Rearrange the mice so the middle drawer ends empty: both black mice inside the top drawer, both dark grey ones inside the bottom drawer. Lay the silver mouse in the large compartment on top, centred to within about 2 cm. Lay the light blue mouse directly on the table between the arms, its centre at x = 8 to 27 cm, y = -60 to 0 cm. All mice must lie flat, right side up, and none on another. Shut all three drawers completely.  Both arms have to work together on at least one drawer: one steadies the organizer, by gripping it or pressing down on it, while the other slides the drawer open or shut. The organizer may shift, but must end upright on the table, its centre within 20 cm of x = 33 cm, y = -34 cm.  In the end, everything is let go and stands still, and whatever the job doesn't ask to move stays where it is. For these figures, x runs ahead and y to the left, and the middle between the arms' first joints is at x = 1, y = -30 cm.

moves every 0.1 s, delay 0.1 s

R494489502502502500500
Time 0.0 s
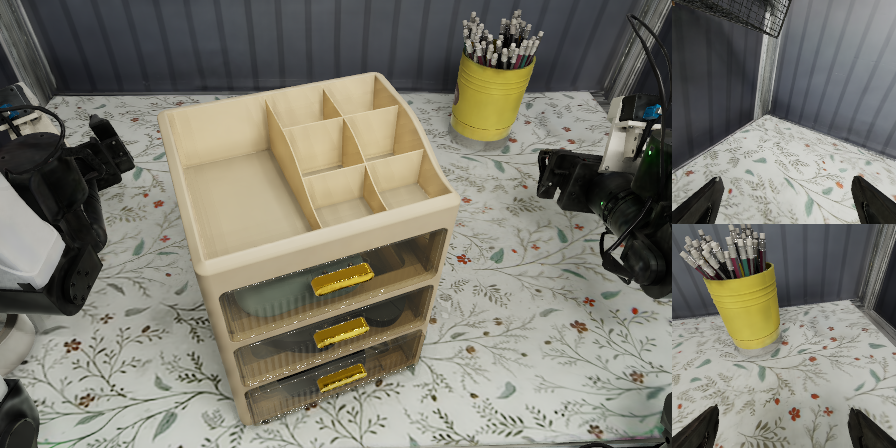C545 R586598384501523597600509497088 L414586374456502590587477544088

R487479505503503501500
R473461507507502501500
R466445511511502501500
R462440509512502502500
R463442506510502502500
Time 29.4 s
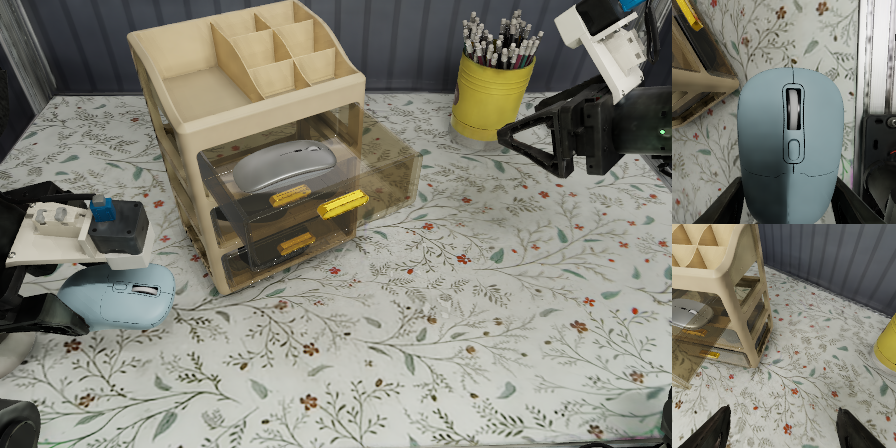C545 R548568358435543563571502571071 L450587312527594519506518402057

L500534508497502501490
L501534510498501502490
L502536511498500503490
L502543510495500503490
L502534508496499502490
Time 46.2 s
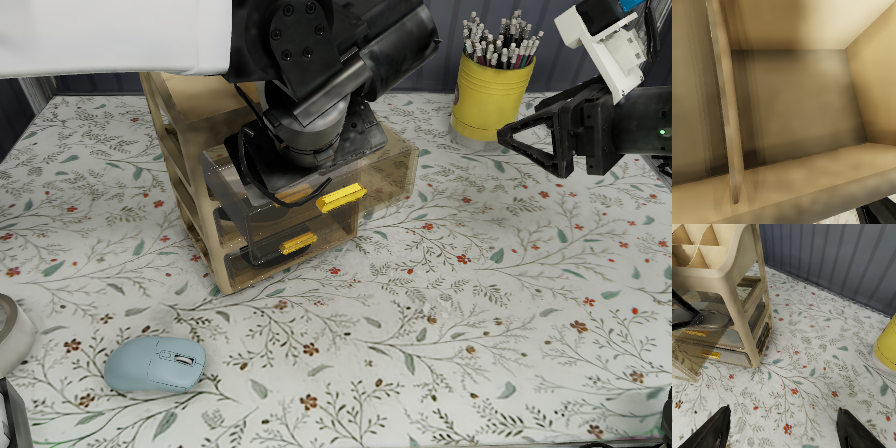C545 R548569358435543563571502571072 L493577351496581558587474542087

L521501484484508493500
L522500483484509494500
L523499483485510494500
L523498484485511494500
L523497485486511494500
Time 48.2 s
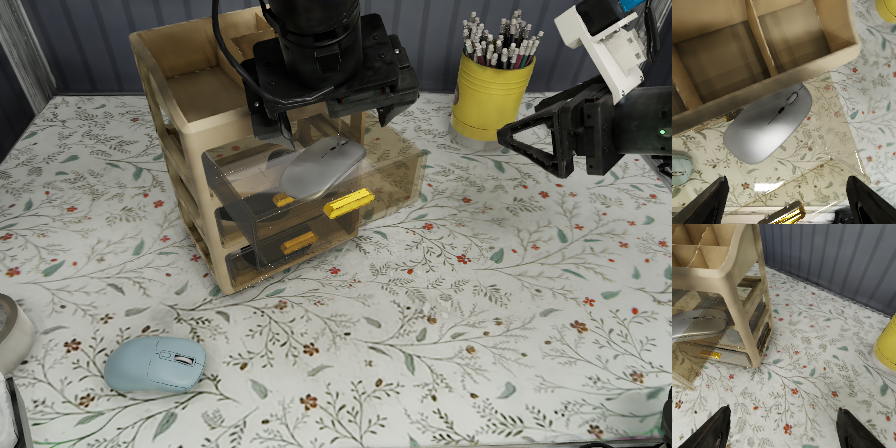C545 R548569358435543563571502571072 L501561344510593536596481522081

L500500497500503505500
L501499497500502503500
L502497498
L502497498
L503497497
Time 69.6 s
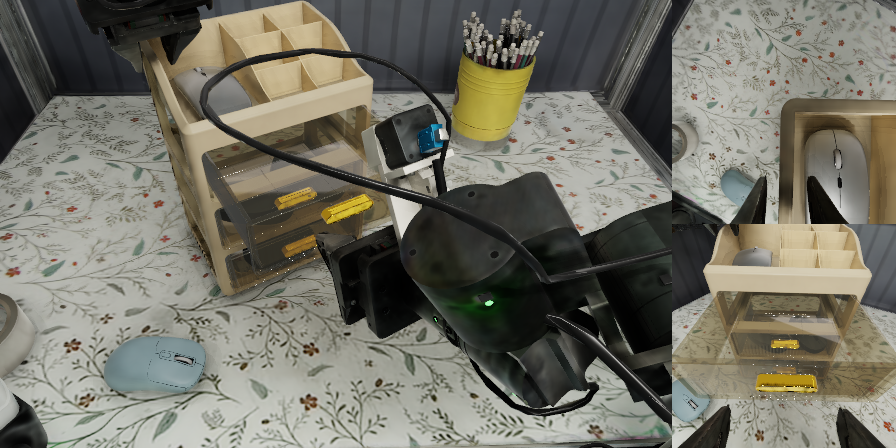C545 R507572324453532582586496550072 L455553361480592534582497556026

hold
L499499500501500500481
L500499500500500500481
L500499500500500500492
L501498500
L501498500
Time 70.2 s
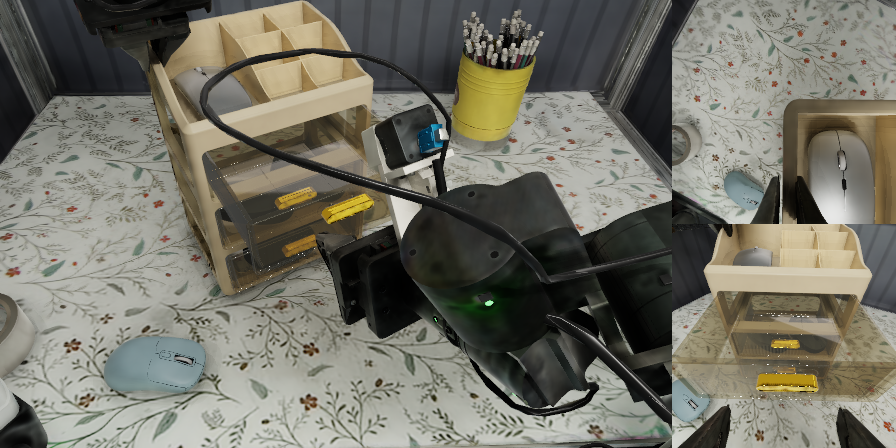C545 R507572324453532582586496550072 L455554361479592533583499556009

L501498500
R498501500500499499500 L501499500
R496501500500497499500 L501498500
R491500508500497500500
R485499515500496501500
R480500526500496500500
R475499531501495501500 L501498500
R478496521501495502500
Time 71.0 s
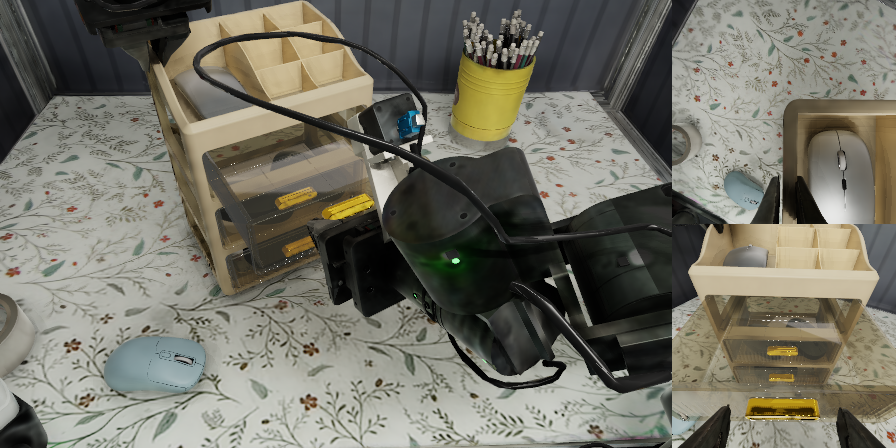C545 R504574331454533583587496550072 L455554361479592533583499556009

R477495522501495502500
R476494526501495502500
R476494529501496502500
R478495533501497502500
R479496534501498502500
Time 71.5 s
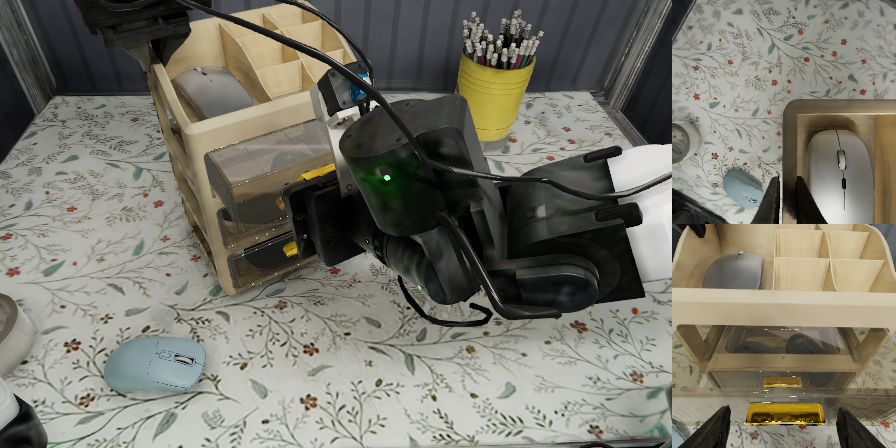C545 R497574343454534582587496550072 L455554361479592533583499556009

R483496525501498502500
R485496518
R487496512501498502500
R488496512
R489496512
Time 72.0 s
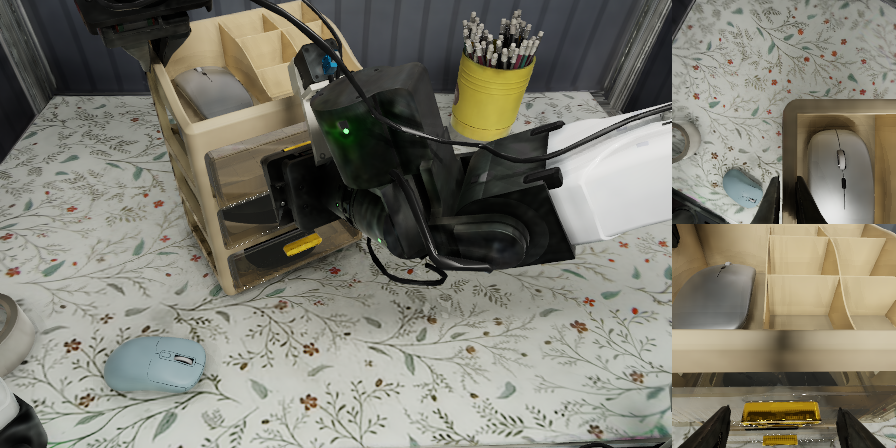C545 R493575352455534583587496549072 L455554361479592533583498556009

R492496508
R494496504
R495497501
R495497501
R496497501
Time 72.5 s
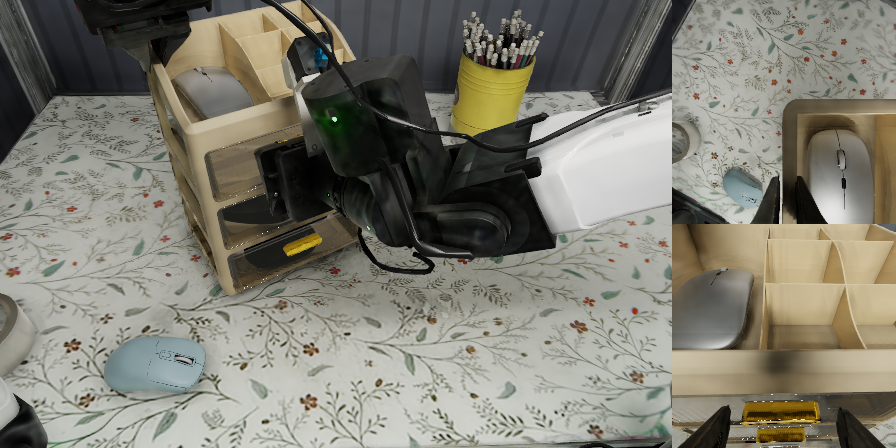C545 R491574354455534583587497549072 L455554361479592533583498556009

R496497500
R497498500
R498498500
R507496489501502503500
R515493477501503505500
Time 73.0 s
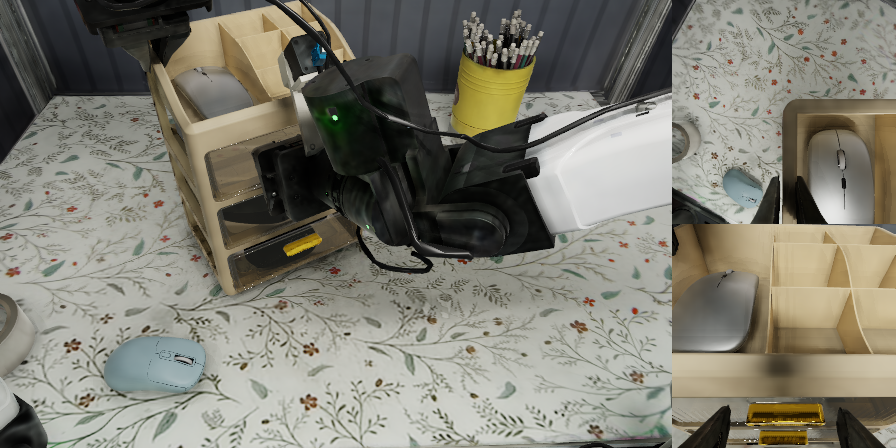C545 R490574354454533582587496550072 L455554361479592533583498556009

R517508475502503505500
R517524476501503504500
R514533485501503502500
R511540491500503500500
R508543493500503501500
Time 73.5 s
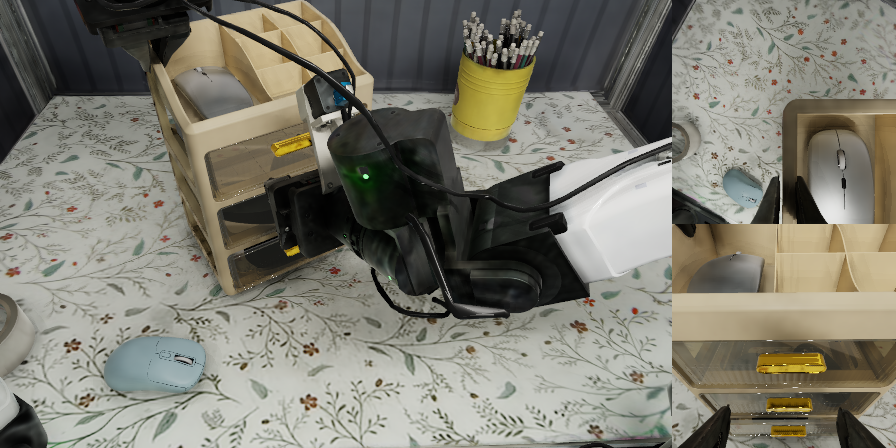C545 R493579347452529583586499550072 L455554361479592533583498556009

R507545494500503501500
R508547495
R509544496500501500500
R509543496
R508531497500501500500
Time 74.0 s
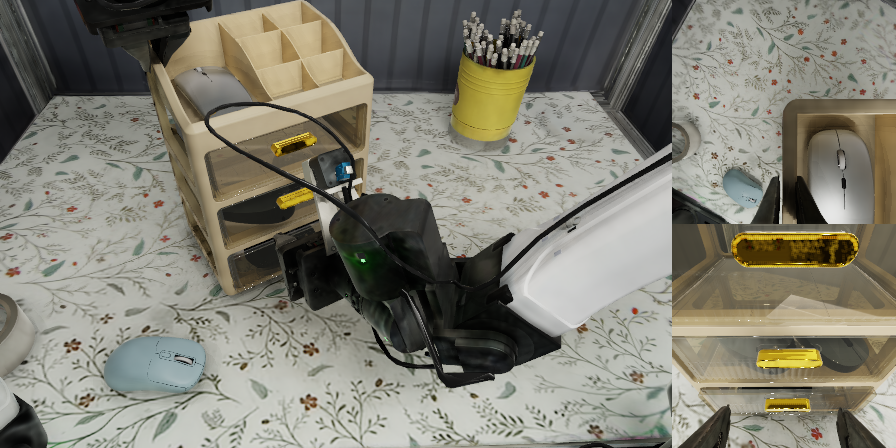C545 R494597346453531583587498550072 L455554361479592533583498556009

R504527499
R499523500500500500500
R497524507499500498500
R496522513499499496500
R495510516499500497500
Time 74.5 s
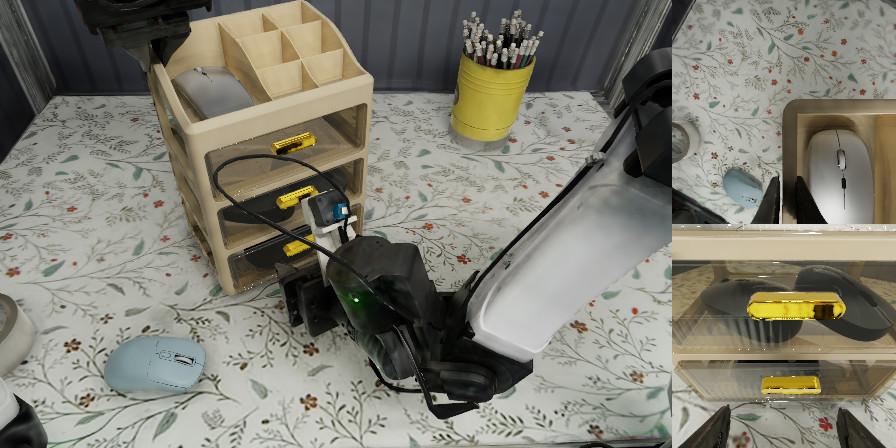C545 R493607346453531582586498550072 L455554361479592533583498556009

R495504515
R497504506
R501508501499499497500
R503510497499500496500
R504509497499500496500
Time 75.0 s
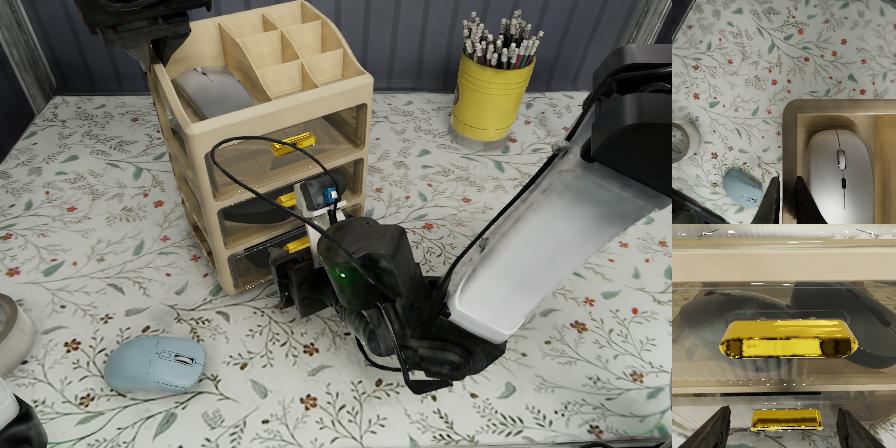C545 R491608353453530583587499550072 L455554361479592533583498556009

R504509497499500496486
R505508498499500497486
R504508497499500497492
R504507497499500497500
R504507498499500497500
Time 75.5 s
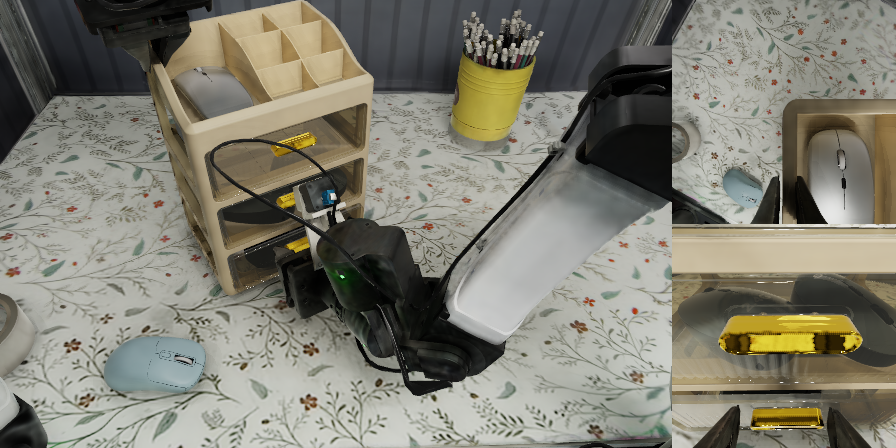C545 R491608353453530583587498550058 L455554361479592533583498556009

R505506498499501497500
R504506498499501497487
R503504499499501498487
R502502499499501499493
R501502499
R501502499
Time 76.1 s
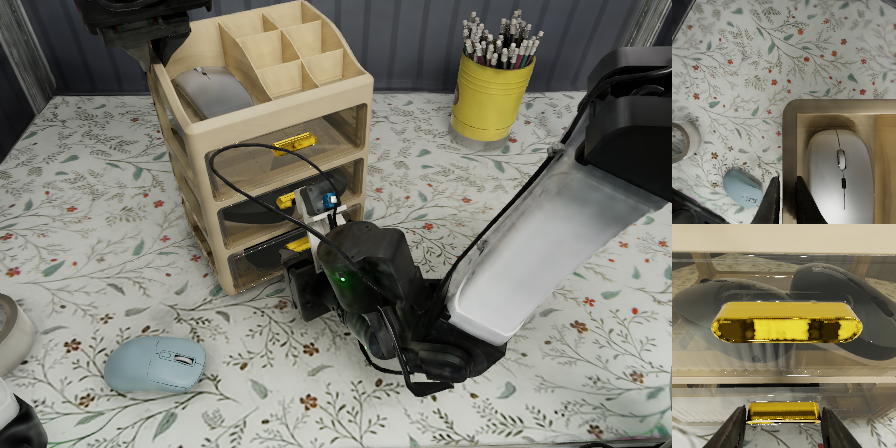C545 R492610352454532583587497550050 L455554361479592533583498556009

R501502499
R501502499500500499506
R502502499
R511500489500502500500
R520499479500504501500
R527500469499504501500
R529501466499505500500
R523501477500505500500
R523501477500504500500
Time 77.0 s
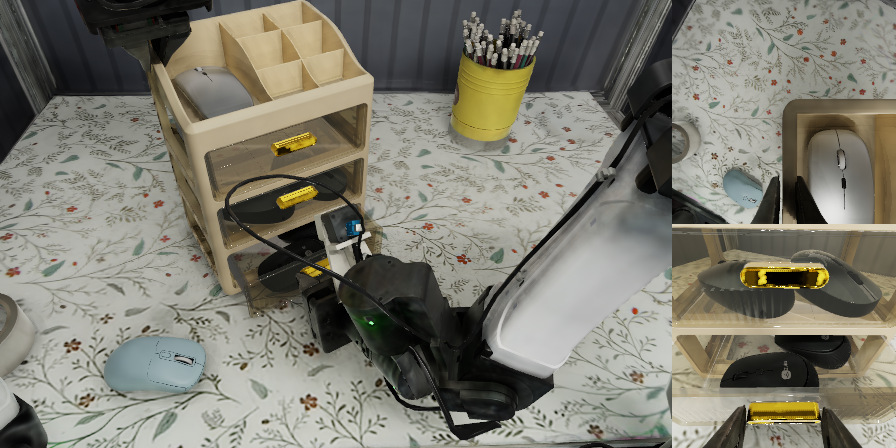C545 R498610342454532583587497549050 L455554361479592533583498556009

R524501474500503500500
R521501480500503500500
R517500484
R514500487500502500500
R514500486
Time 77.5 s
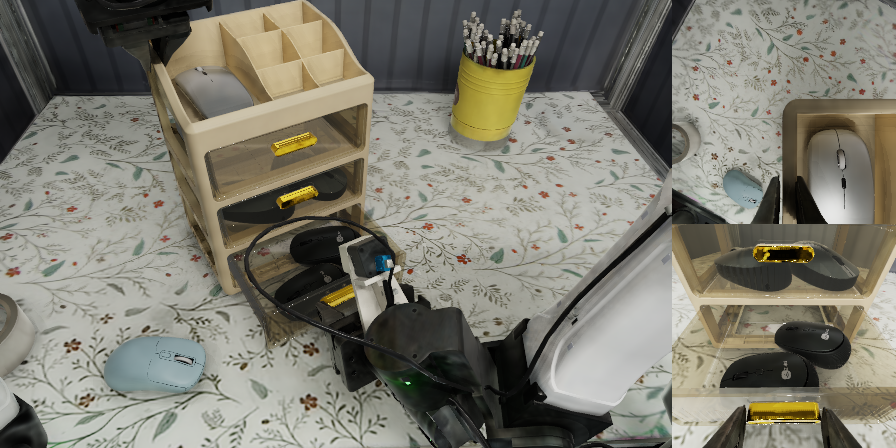C545 R504610332454532583587497549050 L455554361480592533583498556009

R512500488
R508500494500501500500
R506500496 L498500502
R508502498500501498522 L497500503
R510505499500502496522 L497500503
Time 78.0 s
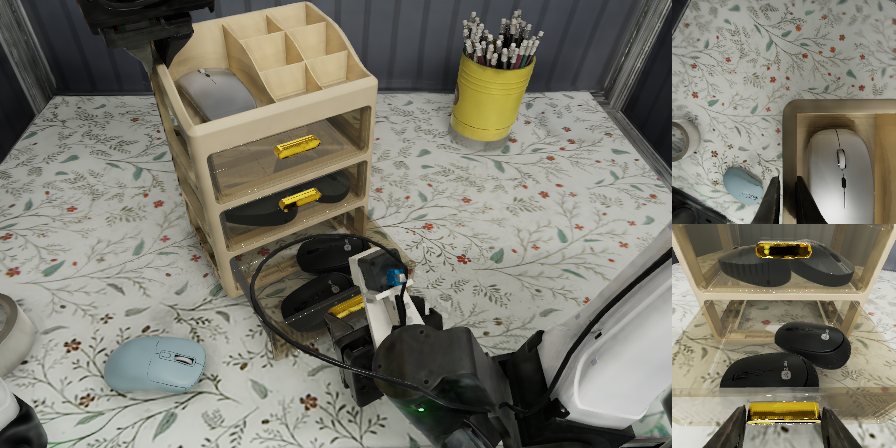C545 R506610329455532583587497549054 L456554360480593532583498555009

R512498492500499494514 L497500503502499500520
R509487486499496495500 L498500503502499500520
R519480490496492496500 L504491492501504497512
R530480500493490495500 L510488478497509496500
R530490505493490493500 L512491476495511496500
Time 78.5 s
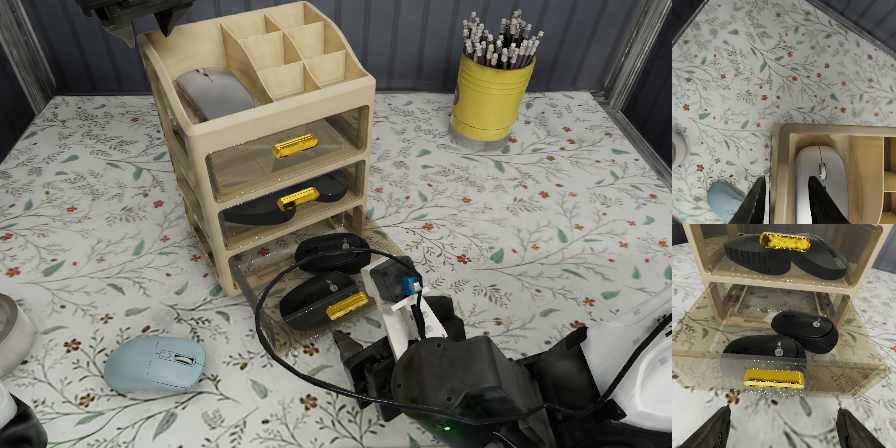C545 R512607325454537581585490553072 L454547364482588545580487558028

R526490508492489494500 L512497473492513498500
R521490508492487495500 L514508471488516501500
R522485509492486498500 L516517471485519503500
R521483512494486500500 L520522471484521505500
R518485512496486500500 L521523471485523506500
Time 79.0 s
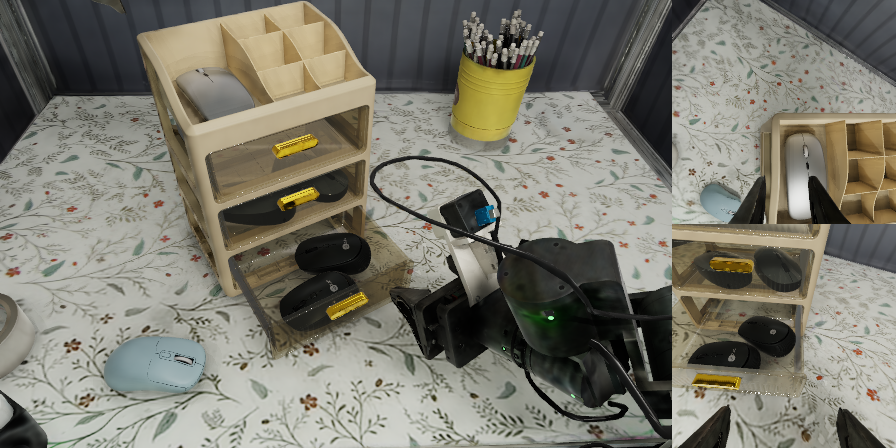C545 R526599333451542576583495556072 L456538360490584553583478551028

R516484512497485501500 L523525470484525507500
R507485506498485502500 L520527474484522507500
R507483509500484504500 L520527474485522508500
R507481513502482506500 L521529472485523509500
R514476521505483508500 L522529470486525509500
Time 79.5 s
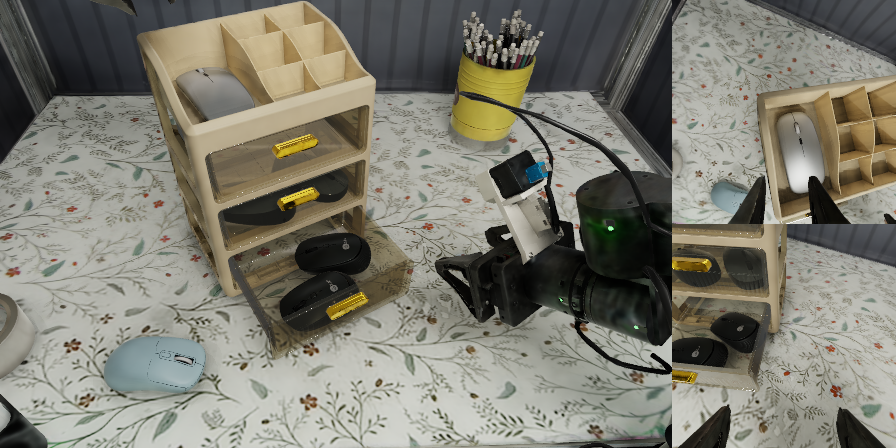C545 R538598341449548572581498559072 L460537355496584554591481537028

R502474513507482508500 L519526475487521507500
R498472511508480507500 L519526474487523507500
R500471515509481507500 L522526472487525508500
R508469520510486506500 L523528471487525508500
R507471519511489505500 L525527468487528509500
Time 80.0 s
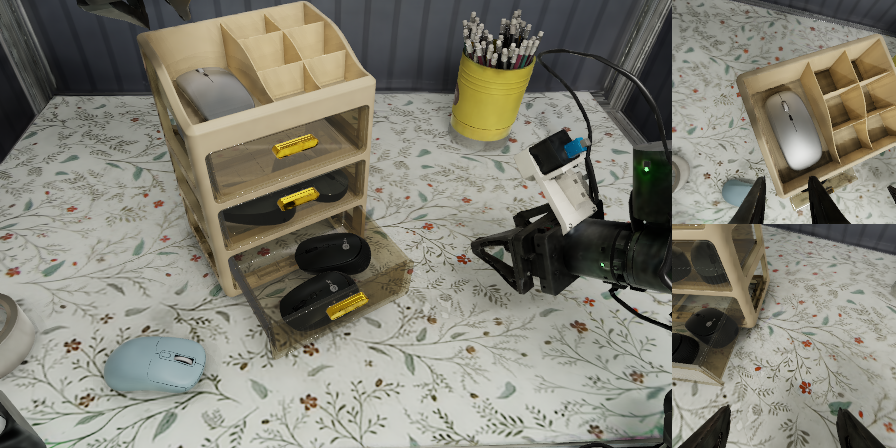C545 R549600349445551567579504561072 L465538350502584554597486519028

R503471517512491505500 L526527466488530510500
R500471515512493504500 L522527470488526509500
R497470512512493504500 L521527471488525509500
R493469510513493503500 L519527473488524510500
R493470509513494503500 L520527472488525510500
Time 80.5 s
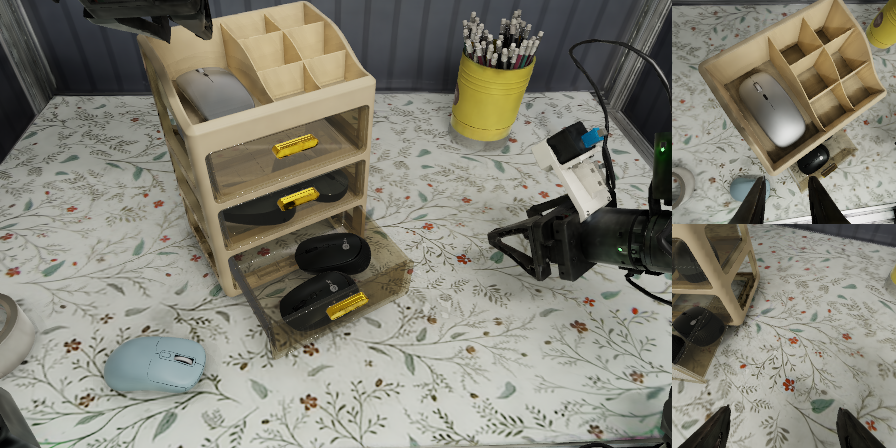C545 R553601352443552564577507563072 L471538343509584553600491498028

R493471509513495503500 L517528475488522509500
R494471509512495503500 L515528477488520509500
R495474508511495502500 L514528478488519509500
R497482505508497502500 L515528478488519509500
R498492502504498501500 L514529477488519509500
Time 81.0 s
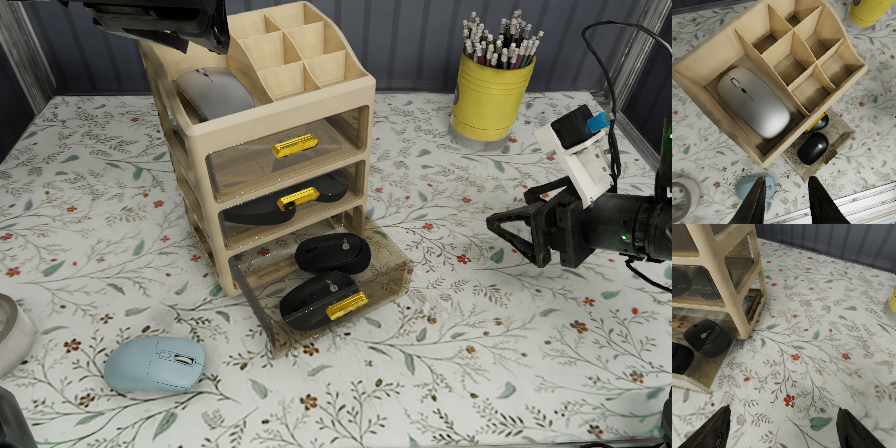C545 R551594354439545566574503567072 L475539340513585551598495483028

L514528477488519509500
R500503499 L513527478488518509500
R501504499 L511526480489516508500
R501504499 L509526482489513508500
R501504499 L507526483489512507500
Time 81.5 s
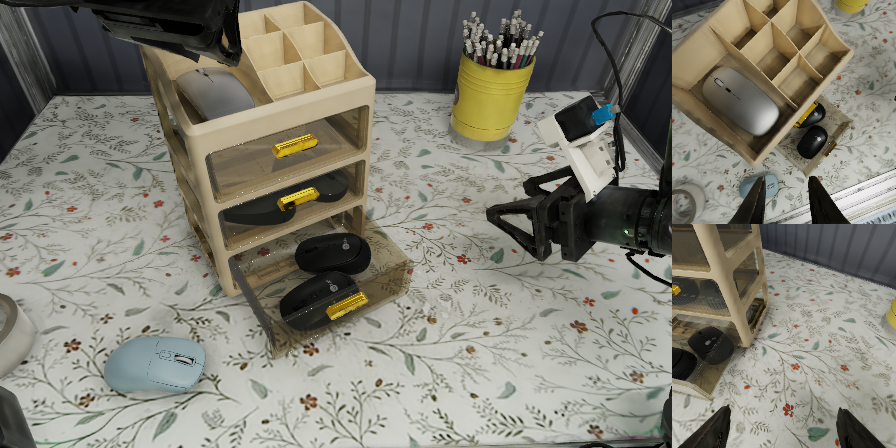C545 R551592354437542566573502568072 L478540338516585550596498474028

R501504499 L507525483488511507500
R501504499 L507525483488510507500
R501504499 L506525483488510507500
R501503499 L505523485489508506500
R501503499 L503519489491506505500
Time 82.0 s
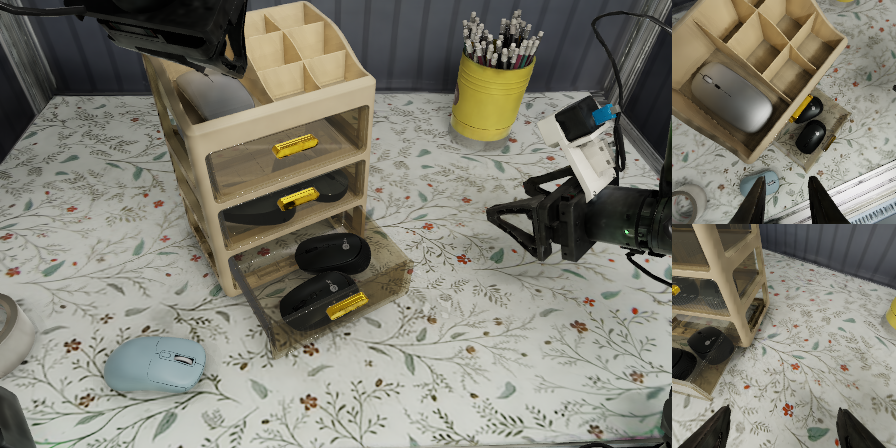C545 R551592354438542566573502568072 L479543336517587546595499468028

R501503499 L502512493494504504500
R501503500 L501506496497502502500
R500502500 L500502498
hold
hold
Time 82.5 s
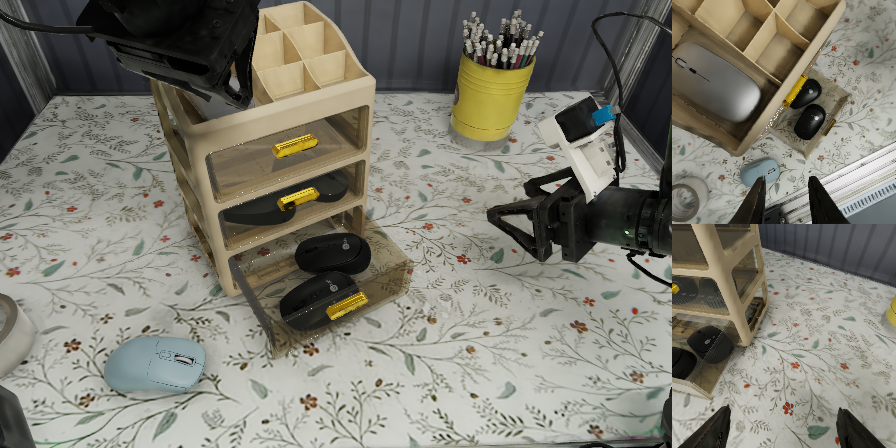C545 R551592354438542566573502568072 L480547334515591539593500464028

hold
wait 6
L505504497500507502472
L510509493500515505472
L515516491499521508491
L519520492498525508500
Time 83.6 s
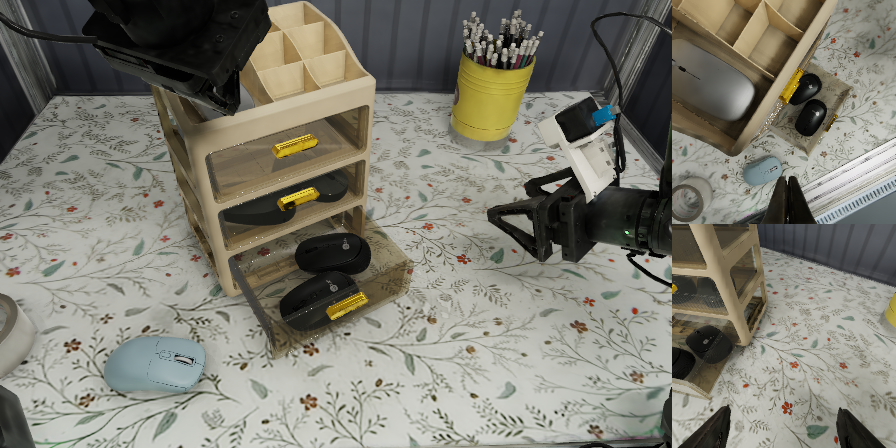C545 R551592354438542566574502568072 L481549333514592537590503458000

L519522494497526508500
L518524496497526508500
L518524498498527508500
L517524498498527508500
L518525500499527508500
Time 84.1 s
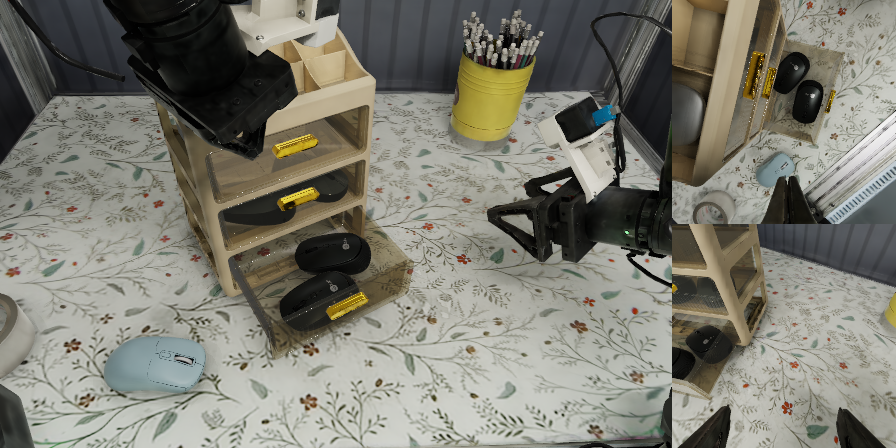C545 R551592354438542566574502568072 L486558330512595529574511433000

L518527500499527508500
L518530504500526509500
L517531508502524509500
L517536511503522509500
L516538513503521508500
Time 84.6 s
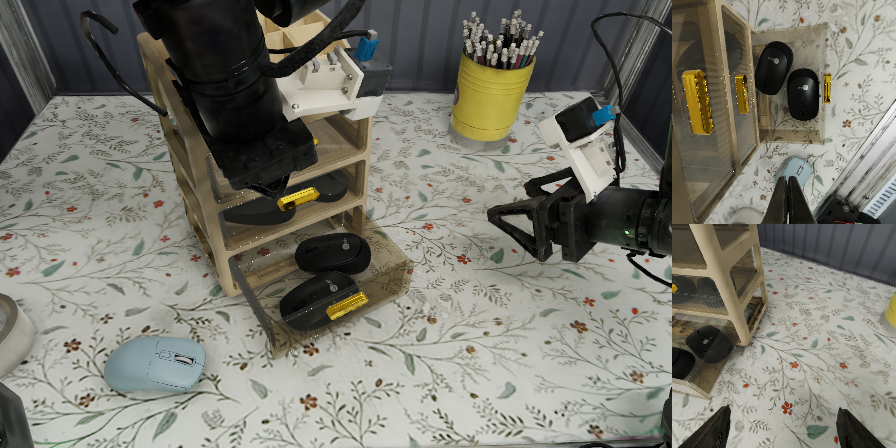C545 R551592354438542566574502568072 L491570330507597524549518415000

L514536514503518507500
L513531514503515506500
L510526512503512505500
L508521511503509504500
L506518509502507504500
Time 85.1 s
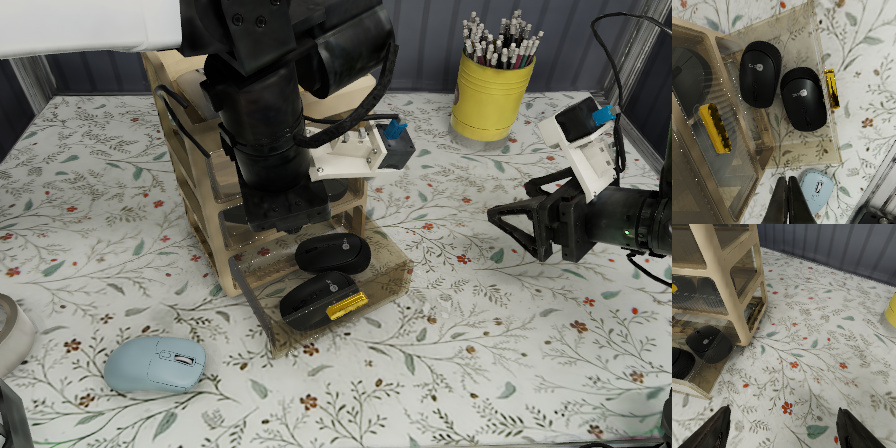C545 R551592354438542566574502568072 L494583332502597524530522407000

L506516508502506503500
L505512506501505502500
L503512504500504502500
L502511504500503503500
L501513503499502503500
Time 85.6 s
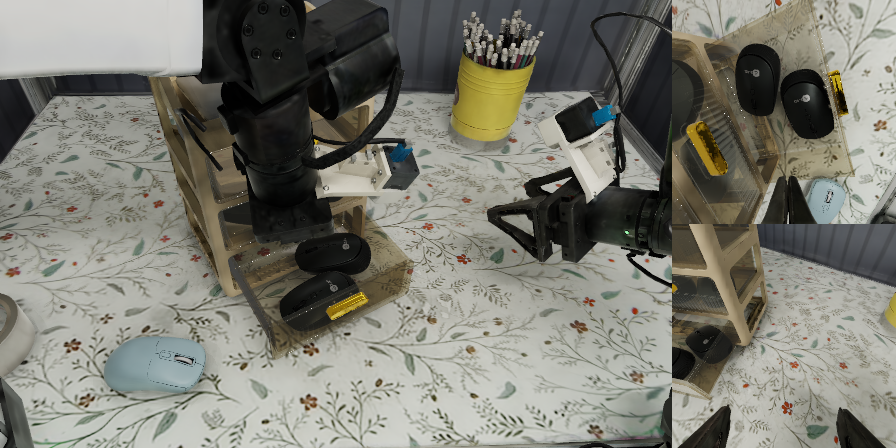C545 R551592354438542566574502568072 L495587334501597525524524406000

L501514503499502504500
L501512502499502503500
L501509502499502502500
L501506502
L501505502
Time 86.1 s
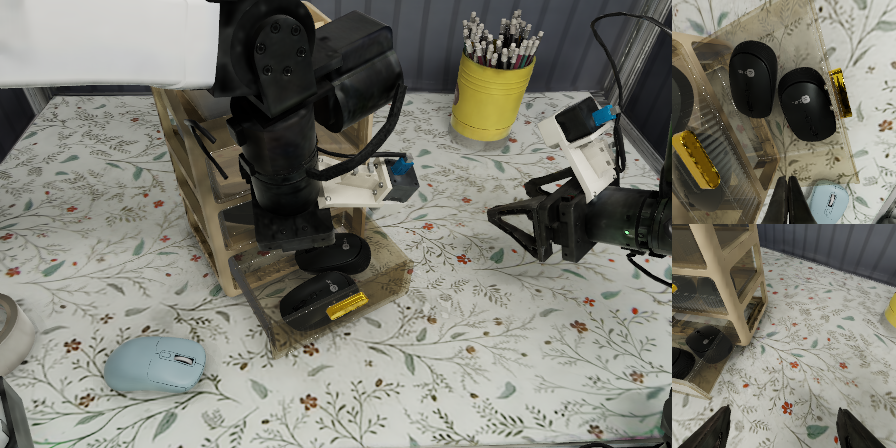C545 R551592354438542566574502568072 L495590334499597525522524406000

L501504502
L501504501
L500504501
L500502501
hold
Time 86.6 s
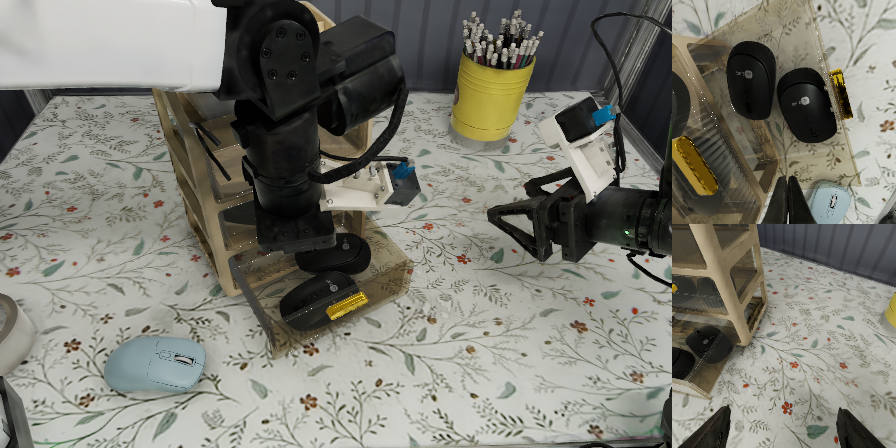C545 R551592354438542566574502568072 L495591334498597524521524405000

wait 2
L500507495495494497500
L499514491490489494500
L498521486485484493500
L497524484482480491500
L499524484481479491500
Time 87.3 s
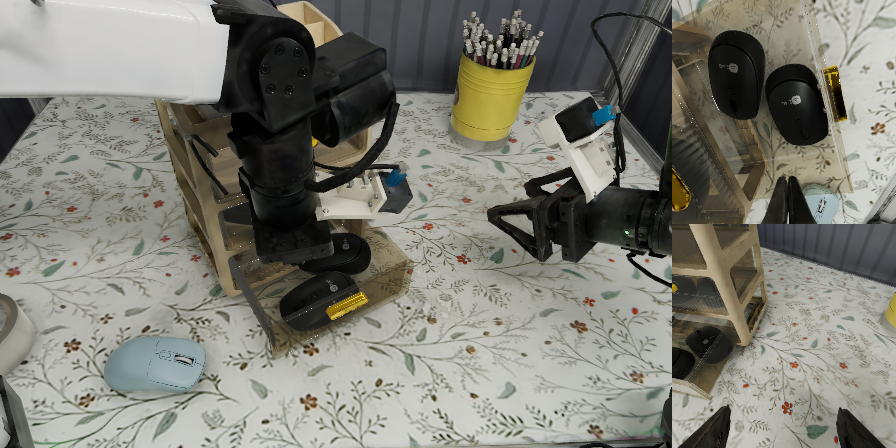C545 R551592354438542566574502568072 L494596332499599516529516406000

L499523483480478491500
L500522483481480493500
L500522482482483495500
L499519485486487497500
L497516489489489498500
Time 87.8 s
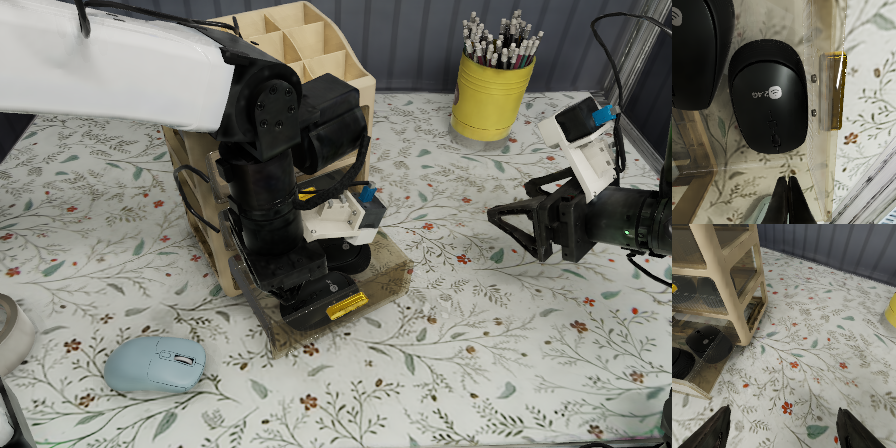C545 R551592354438542566574502568072 L491606327503600496549495413000

L498508494493492498500
L499503496495494498500
L501500497497496499500
L500500497497497499500
L500500497497497499500
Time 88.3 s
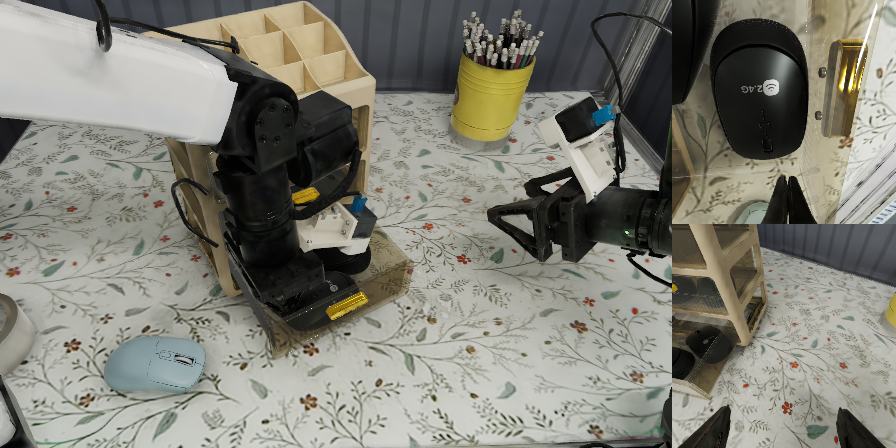C545 R551592354438542566574502568072 L491609326505599490554489417000

L500500497497498500500
L499500497498498500500
hold
L505503499499502497500
L509507500499505494500
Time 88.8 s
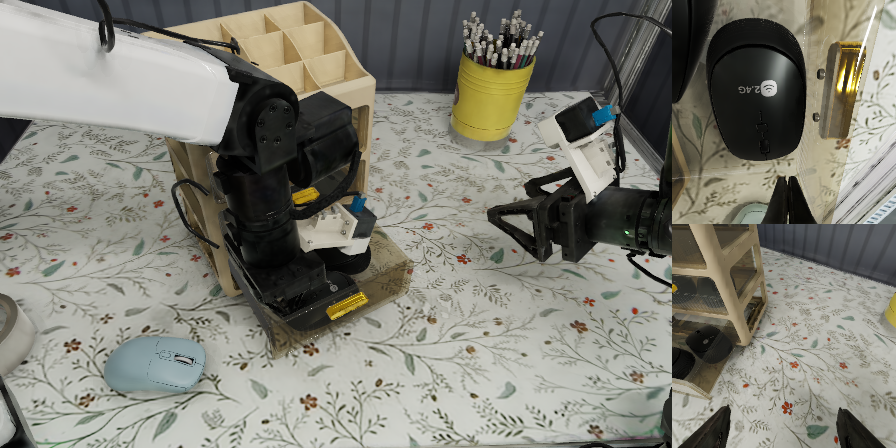C545 R551592354438542566574502568072 L491609326506599489556487418000

L513509503501504494500
L516509508503504494500
L516509511505503497500
L514510512506502499500
L509509513507501502500
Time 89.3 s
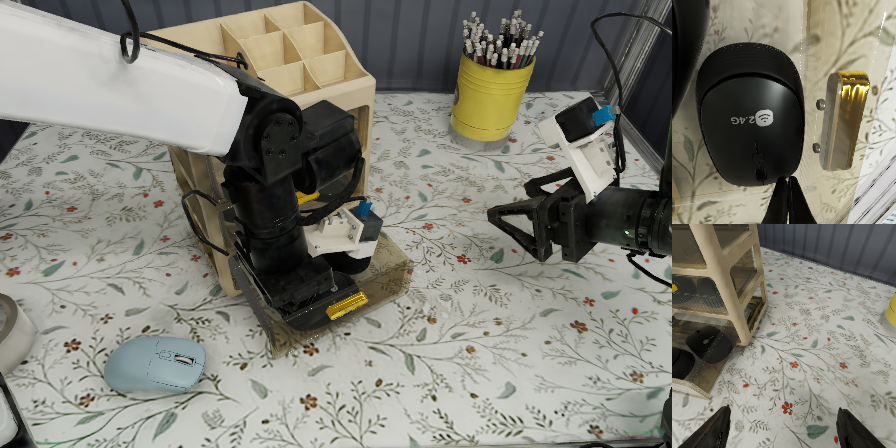C545 R551592354438542566574502568072 L494613327510599488555485418000

L504508515509500504500
L499507517511499506514
L493506519514498508507
L492506521515500508511
L492505521515502507505
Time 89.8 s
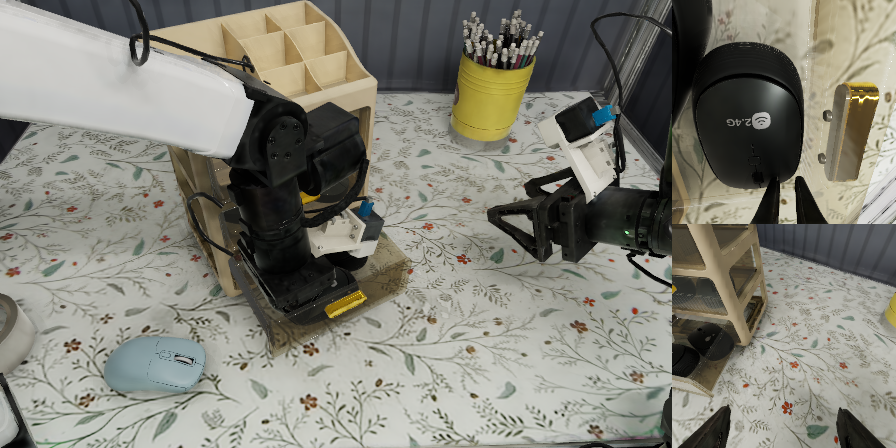C545 R551592354438542566574502568072 L494613329507599493556490418009

L492506519514504505515
L493506516513506504510
L493508512511507504515
L493508509509507504510
L497504504506506502514
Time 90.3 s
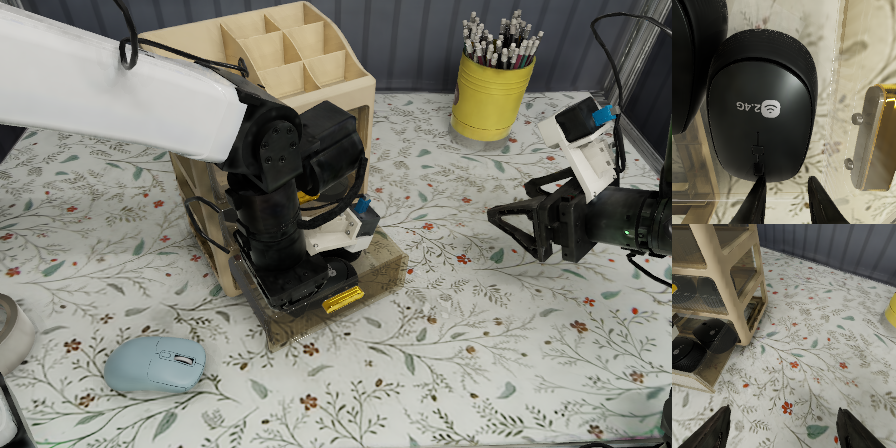C545 R551592354438542566574502568072 L491614333503600504554502416030

L503499501503505500509
L506496500502504499505
L505494499501504499500
L506493498501505499493
L507491497500505499493
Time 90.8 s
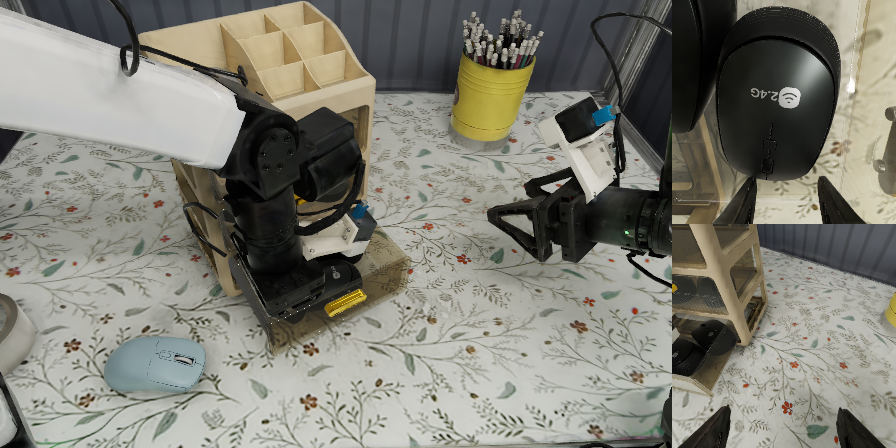C545 R551592354438542566574502568072 L490615333501600505553504415039

L508491497500505499487
L508491498500505499491
L506492500502506501488
L503493502503507502493
L503489504505513504500
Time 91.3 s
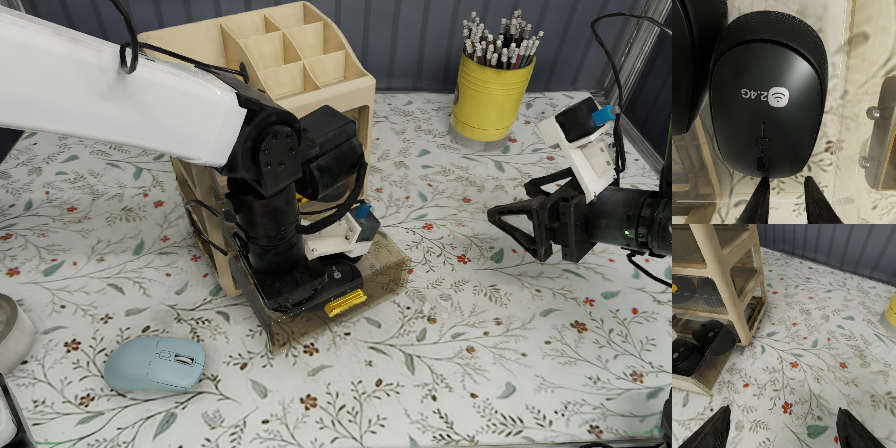C545 R551592354438542566574502568072 L491614332502600504552502414022

L504484507506519505500
L507479509508524505500
L507478510509527506500
L506479508509529507500
L506479508509530508500
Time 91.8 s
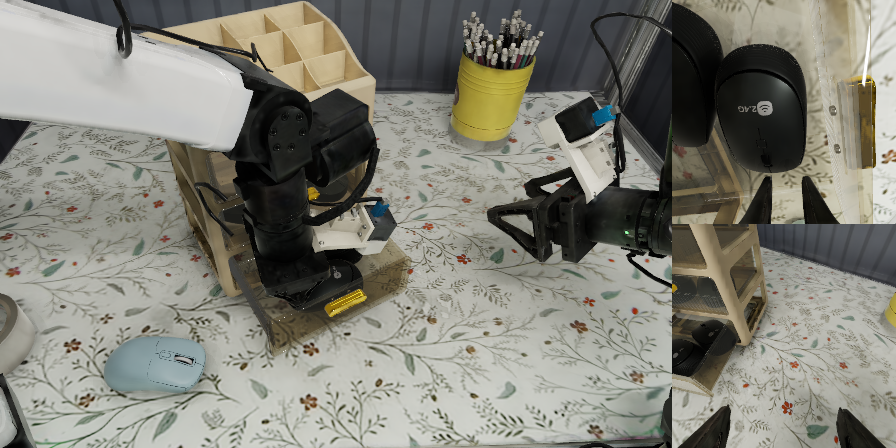C545 R551592354438542566574502568072 L494609333501600508533508406019

L507479507509530508500
L507479507509529509500
L508479507509529509500
L509480507509529508500
L508484506507528508540
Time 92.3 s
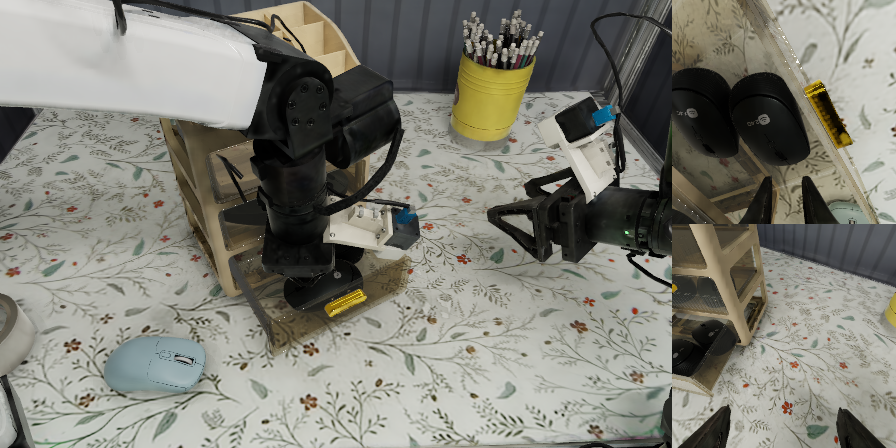C545 R551592354438542566574502568072 L497603334499599516501516401019

L507487505506527508540
L507488505506521507532
L507488504506516505512
L506489503505510504507
L504491503504507503500
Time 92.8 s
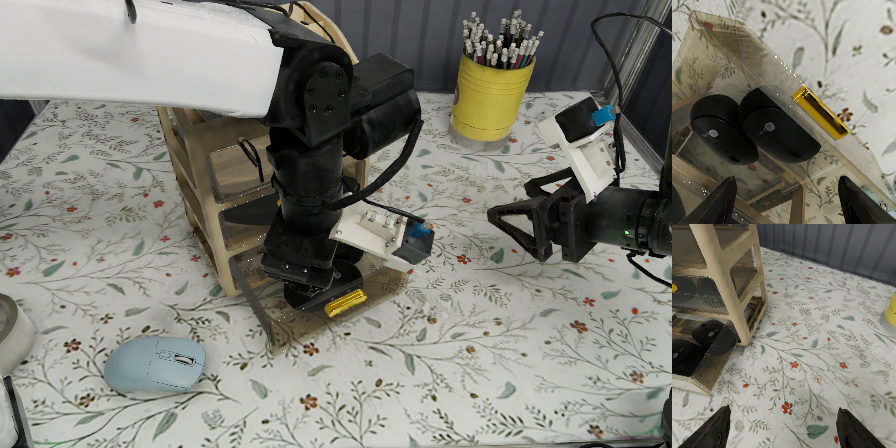C545 R551592354438542566574502568072 L500600335498598521477520405070

L503493503504505502500
L502494503503504502500
L502493502503504502500
L502493502503503501500
L502494502503503501500
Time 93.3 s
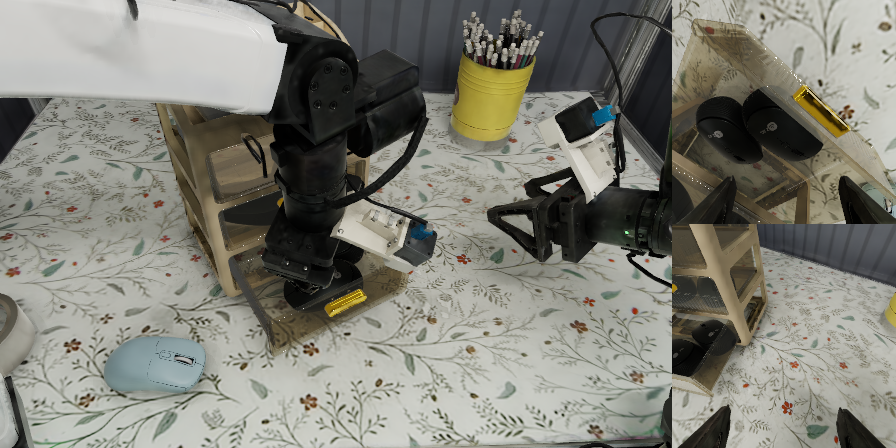C545 R551592354438542566574502568072 L501599335497598522473520406070

L501497502
L500497501
L501498501
hold
hold
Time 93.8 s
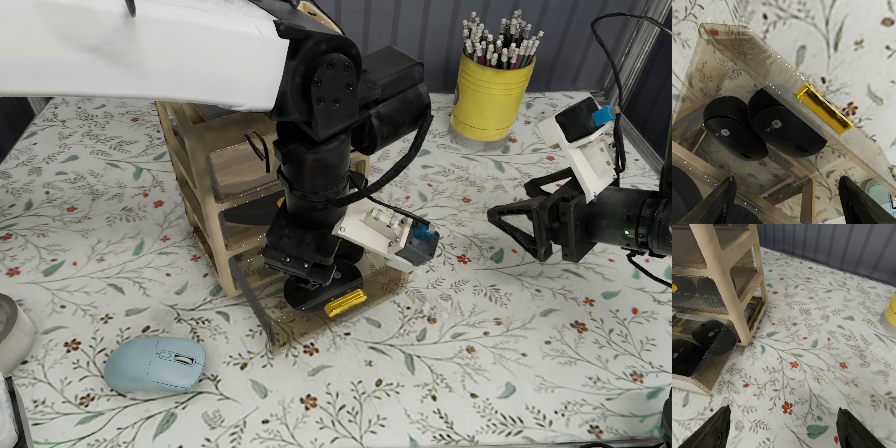C545 R551592354438542566574502568072 L501598335497597524471522407070

hold
hold
L499504498497493497460
L499507496495487494460
L497510494493481492460
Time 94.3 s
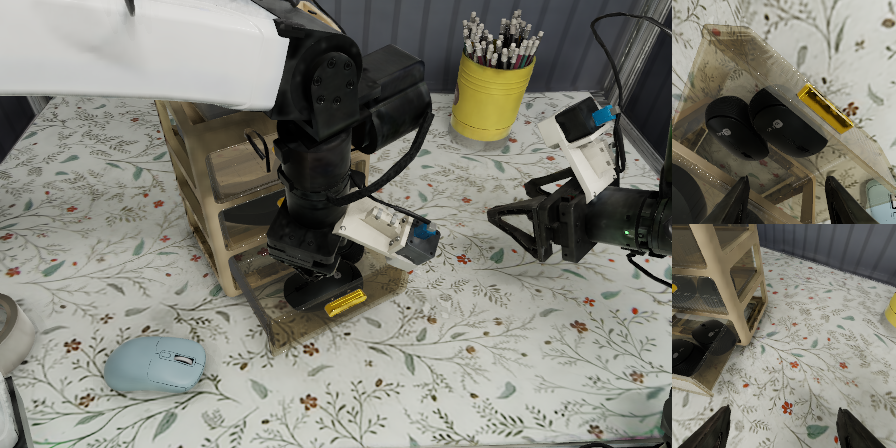C545 R551592354438542566574502568072 L501598335497597524472522407041

L495514491490477491469
L494514492489474491479
L496512493490473489500
L498511492489472489500
L498511491489471489500
